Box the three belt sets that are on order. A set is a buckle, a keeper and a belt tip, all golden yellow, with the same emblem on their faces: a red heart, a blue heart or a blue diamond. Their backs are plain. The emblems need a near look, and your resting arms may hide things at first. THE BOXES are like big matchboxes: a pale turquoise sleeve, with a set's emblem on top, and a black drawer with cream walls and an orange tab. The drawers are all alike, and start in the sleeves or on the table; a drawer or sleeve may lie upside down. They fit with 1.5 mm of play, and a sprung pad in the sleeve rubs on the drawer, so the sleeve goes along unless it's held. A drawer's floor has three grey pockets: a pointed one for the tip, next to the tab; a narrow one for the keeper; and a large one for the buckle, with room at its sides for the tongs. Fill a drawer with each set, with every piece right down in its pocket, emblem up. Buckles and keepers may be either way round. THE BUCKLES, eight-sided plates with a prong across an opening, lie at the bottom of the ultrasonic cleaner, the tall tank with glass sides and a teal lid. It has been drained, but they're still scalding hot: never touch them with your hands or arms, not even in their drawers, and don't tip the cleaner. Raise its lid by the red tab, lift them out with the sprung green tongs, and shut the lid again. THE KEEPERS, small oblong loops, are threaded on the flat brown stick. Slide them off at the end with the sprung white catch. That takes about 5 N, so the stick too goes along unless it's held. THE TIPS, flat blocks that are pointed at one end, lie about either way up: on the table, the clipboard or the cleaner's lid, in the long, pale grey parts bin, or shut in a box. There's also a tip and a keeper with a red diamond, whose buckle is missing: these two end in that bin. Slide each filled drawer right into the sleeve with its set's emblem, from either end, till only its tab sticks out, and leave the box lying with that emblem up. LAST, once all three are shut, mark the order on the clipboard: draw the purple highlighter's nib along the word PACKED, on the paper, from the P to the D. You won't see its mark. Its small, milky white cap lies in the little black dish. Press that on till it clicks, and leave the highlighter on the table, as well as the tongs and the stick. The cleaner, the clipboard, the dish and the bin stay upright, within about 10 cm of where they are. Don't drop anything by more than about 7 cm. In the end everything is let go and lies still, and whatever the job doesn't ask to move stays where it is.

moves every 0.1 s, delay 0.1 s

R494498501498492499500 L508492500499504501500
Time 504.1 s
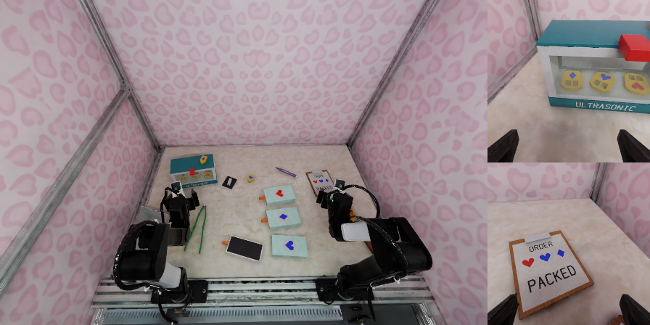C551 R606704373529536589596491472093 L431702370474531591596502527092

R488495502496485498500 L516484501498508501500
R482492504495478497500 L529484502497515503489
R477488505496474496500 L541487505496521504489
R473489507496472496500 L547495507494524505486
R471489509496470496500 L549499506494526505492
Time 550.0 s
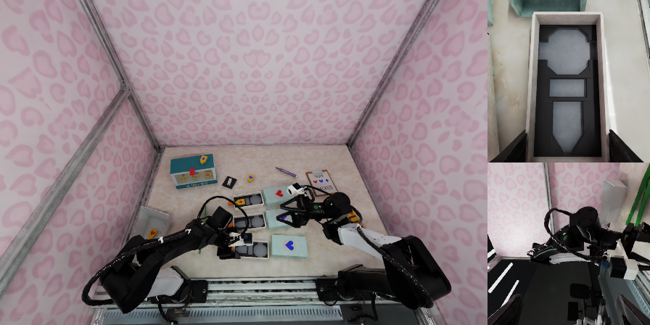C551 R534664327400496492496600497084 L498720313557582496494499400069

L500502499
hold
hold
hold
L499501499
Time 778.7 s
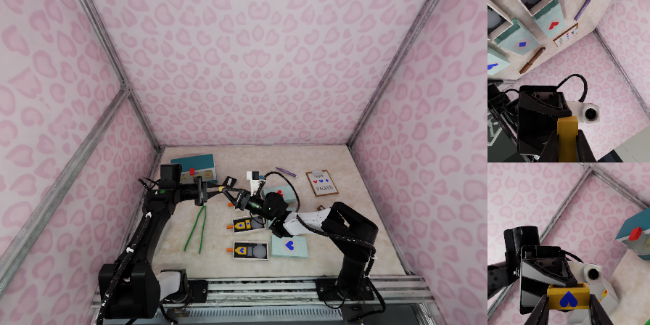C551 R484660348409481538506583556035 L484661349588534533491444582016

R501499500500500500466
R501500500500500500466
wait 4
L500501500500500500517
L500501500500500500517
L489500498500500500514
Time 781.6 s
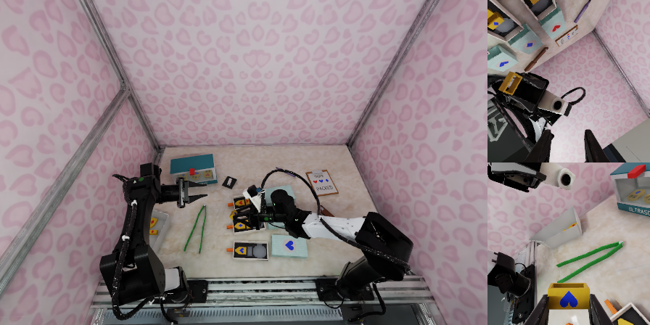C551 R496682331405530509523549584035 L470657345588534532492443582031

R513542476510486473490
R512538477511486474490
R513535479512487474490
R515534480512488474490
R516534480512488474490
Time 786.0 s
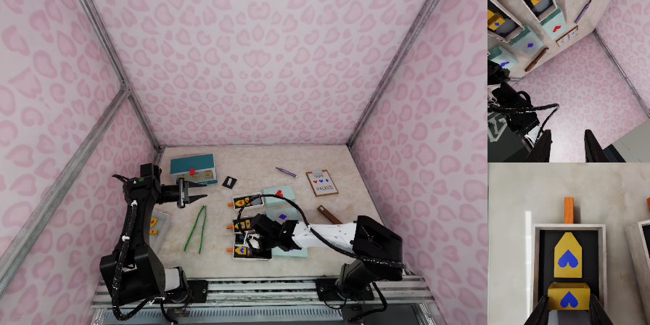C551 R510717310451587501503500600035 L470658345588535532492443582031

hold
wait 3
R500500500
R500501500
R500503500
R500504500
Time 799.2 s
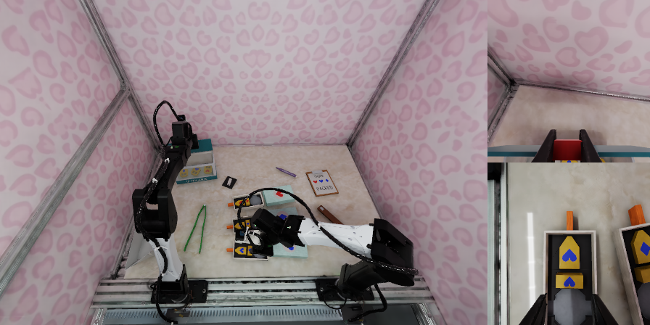C551 R511706310451587501503501600041 L437666422485549586599500516022

L497500499
L498500499
L498500499
L498500499
L498500499
L498500499
L498500499
L498500499500499500522
L498500499500499500522
L505494485499500499513
L517490471497503499500
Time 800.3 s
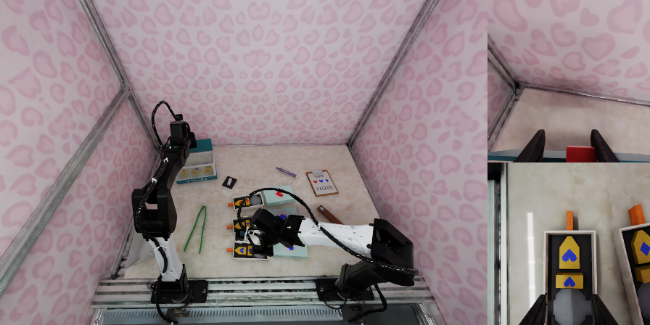C551 R511706310451587501503501600041 L434665423483547586598501519043

L518488467497503499500
L520489456494503498500
L520492450492503497500
L519498450490502497500
L519505448487502496500
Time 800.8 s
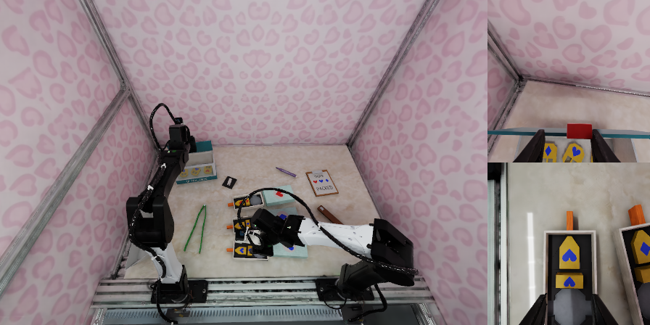C551 R511706310451587501503501600041 L436663413483550585598502519043

L519510448486502496500
L521519448484503495500
L521518458486503496500
L519516462487503496500
L519515465488503496500
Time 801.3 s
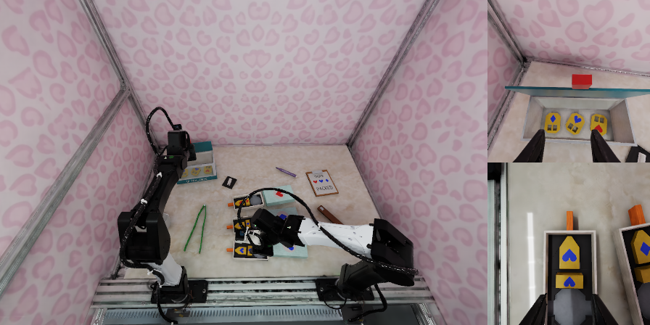C551 R511706310451587501503501600041 L438665400482558579598503520043

L518514464488503495500
L518511466490503496500
L517510469491503496500
L517510471491503496500
L517510472491503496500
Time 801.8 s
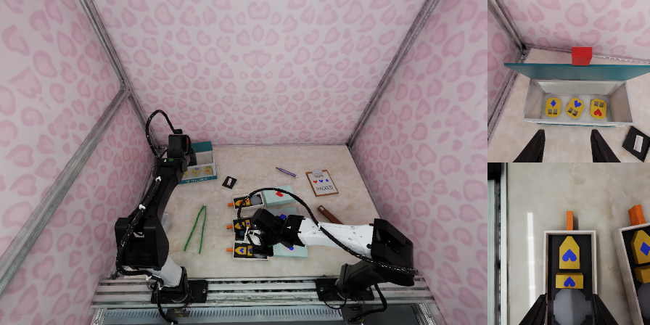C551 R511706310451587501503501600041 L439667394483563576598502520043

L517510473491503496500
L517510472491503496500
L516509474492503496500
L515508476493503497500
L515507479493504497500
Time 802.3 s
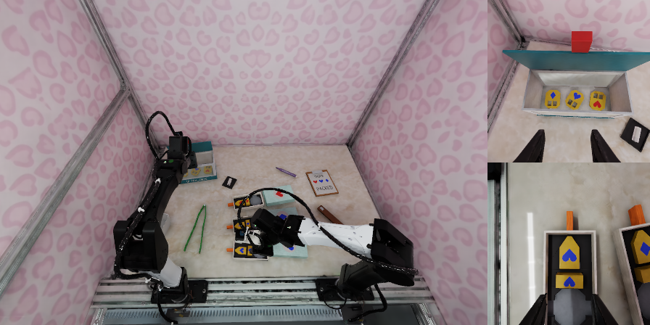C551 R511706310451587501503501600041 L440668391483566574598502520043

L515506481494504497500
L514505481494504497500
L514505482494504497500
L513505484495503497500
L509505489496502497500
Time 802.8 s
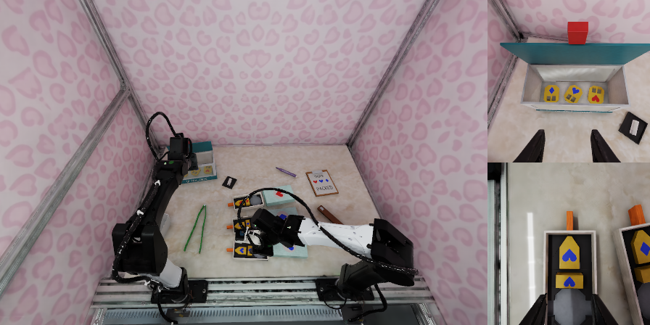C551 R511706310451587501503501600041 L442668388485567572598502519043

L505507493496501498500
L502505497
L501503499
hold
hold
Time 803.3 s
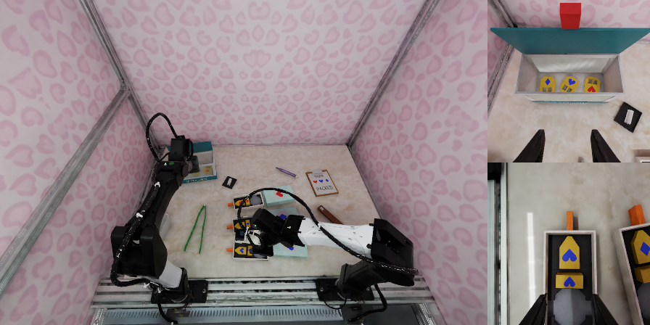C551 R511706310451587501503501600041 L443669385487570570598500518043

L500500502
L500500502
L500500502
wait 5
L495499517508500502485
L491497531515500503485
L491499530514499503492
L491498537517500504484
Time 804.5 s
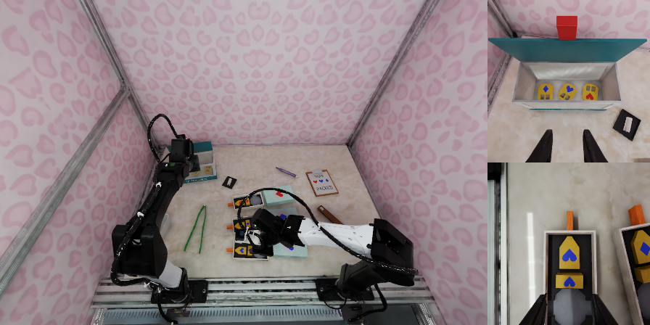C551 R511706310451587501503501600041 L444670390488565575599499517029

L488493543522499505484
L488492535519499505492
L487490536518499505493
L486485536517499504493
L487485530514498504500
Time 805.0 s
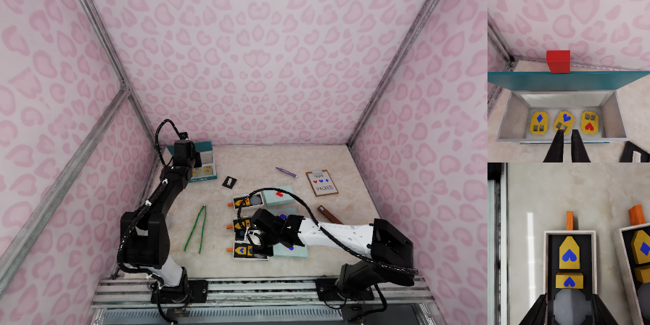C551 R511706310451587501503501600041 L443671401487551585599500515006

L487486527510498503500
L489481525508499503500
L489478522507499502500
L489478520506499502500
L490483517505499501500
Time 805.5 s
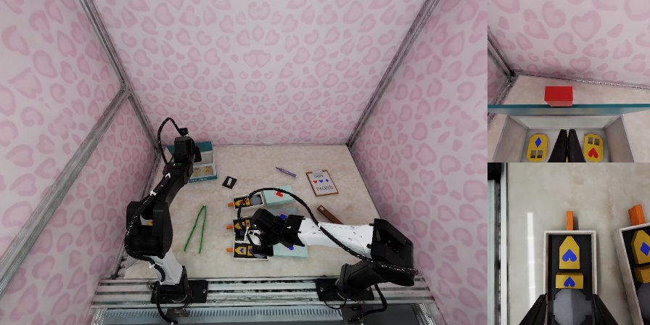C551 R511706310451587501503501600041 L441670410486545588599500516003

L492487514504499501500
L492490512
L492490512
L492488513
L491489513
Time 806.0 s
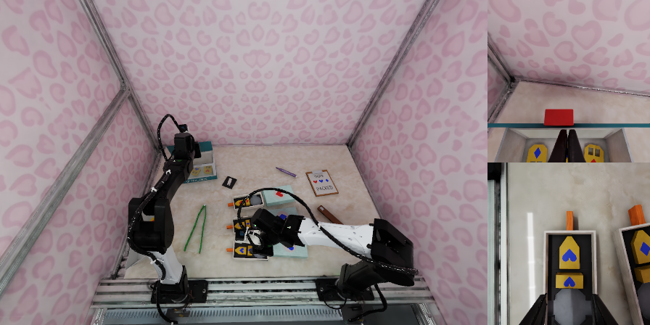C551 R511706310451587501503501600041 L440668414485543589599500516003

L491491512
L491491512
L492492509
L492493506
L493494504
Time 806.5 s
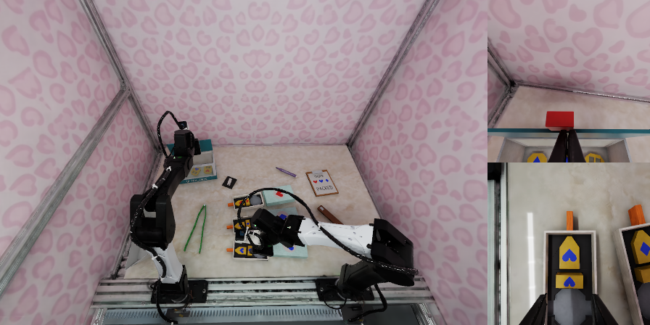C551 R511706310451587501503501600041 L440667417485542589599500517003

L493494504
L492494504
L493494504
L494495503
L497497502
hold
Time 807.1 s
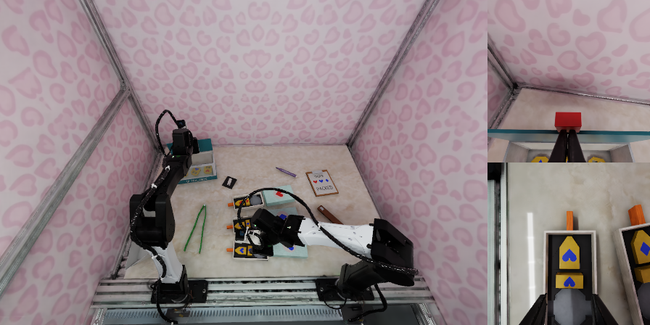C551 R511706310451587501503501600041 L438666418484541590598501518003

hold
hold
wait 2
L499500505
L498500509
L498500509
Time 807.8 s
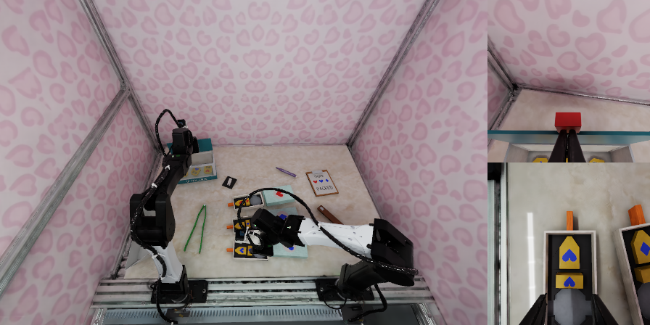C551 R511706310451587501503501600041 L438666419484541590598501517003

L498501508
L498500507
L498500507
L498501508
L498501508
